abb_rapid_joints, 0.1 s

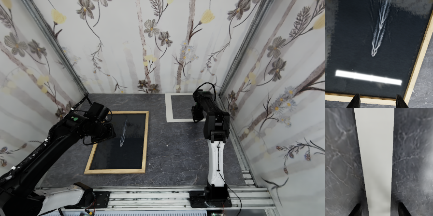R joints -1 143 124 -71 0 88, 482 -311 13, -1 0 -100, -100 0 1, 39. L joints -21 76 72 -70 2 -38, 257 203 185, 27 -12 -96, 24 -95 18, 40. Camera -60 -60 803, 64 -1 -77, -1 -100 1
T_ROB_R: MoveAbsJ [-1.4,142.6,124.2,-71.4,0.1,88.4], vmax, fine, tool0;
T_ROB_R: g_MoveTo 39.3;
T_ROB_L: MoveAbsJ [-21.3,75.7,72.1,-69.6,2.0,-37.7], vmax, fine, tool0;
T_ROB_L: g_MoveTo 39.9;

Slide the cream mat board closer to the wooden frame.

T_ROB_R: g_MoveTo 39.6;
T_ROB_L: MoveAbsJ [-20.3,73.1,71.9,-68.1,1.6,-37.2], vmax, fine, tool0;
T_ROB_L: g_MoveTo 40.1;
